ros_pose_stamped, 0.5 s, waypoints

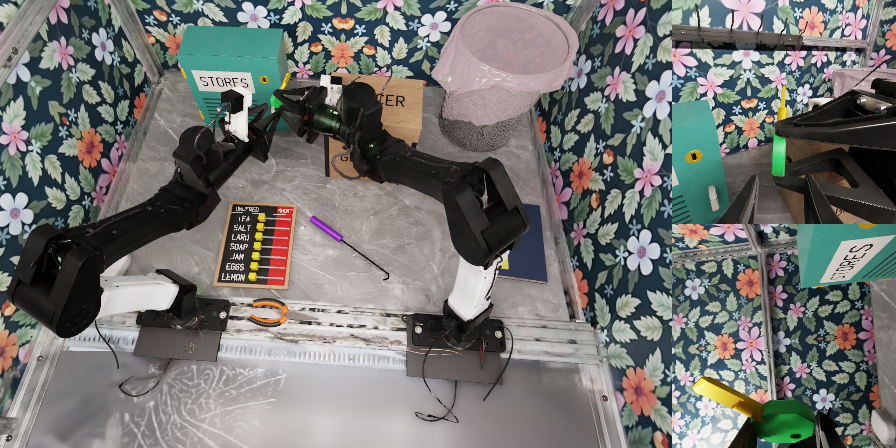R 370 101 297, 40 92 1, -8 5 -100, 36. L 349 123 284, 86 -50 3, -50 -86 2, 30. Camera -197 -49 878, 46 3 -89, 7 -100 0
right_pose: {position: {x: 0.3702, y: 0.1014, z: 0.2971}, orientation: {x: -0.682, y: 0.174, z: -0.111, w: 0.702}}
right_gripper: {position: 0.0355}
left_pose: {position: {x: 0.3494, y: 0.1234, z: 0.2839}, orientation: {x: 0.673, y: -0.175, z: 0.692, w: 0.194}}
left_gripper: {position: 0.0303}

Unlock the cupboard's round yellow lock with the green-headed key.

right_pose: {position: {x: 0.3645, y: 0.1062, z: 0.2957}, orientation: {x: -0.686, y: 0.169, z: -0.102, w: 0.700}}
right_gripper: {position: 0.0240}
left_pose: {position: {x: 0.3529, y: 0.1215, z: 0.2954}, orientation: {x: 0.660, y: -0.173, z: 0.706, w: 0.191}}
left_gripper: {position: 0.0204}
